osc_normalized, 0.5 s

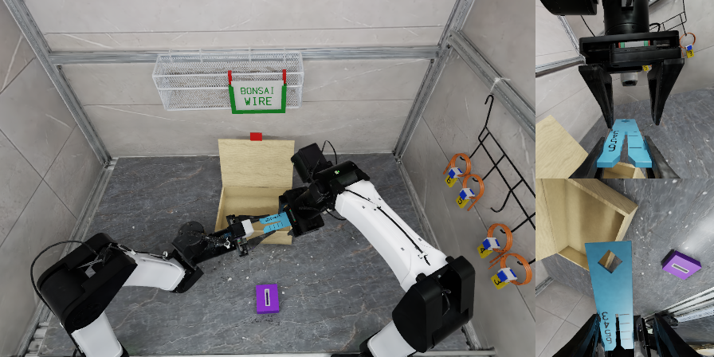R 291 -107 231, 19 41 -89, -87 -35 -34, 56. L 283 -56 228, 32 -94 12, -85 -34 -40, 37. Camera -129 -58 885, 65 0 -76, -1 -100 -1

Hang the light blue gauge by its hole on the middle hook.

[0.024, 0.046, -0.088, 0.001, 0.004, -0.001, -0.18, 0.000, 0.000, 0.000, 0.000, 0.000, 0.000, 1.00]
